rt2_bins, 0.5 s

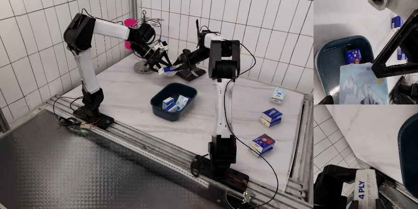R 345 63 178, -23 79 -57, -37 -61 -70, 17. L 317 102 176, 22 -77 -60, -24 -64 73, 75. Camera -589 -391 718, 69 41 -59, 52 -86 1

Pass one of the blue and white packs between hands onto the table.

0 128 128 127 127 129 128 226 128 128 128 128 128 128 155
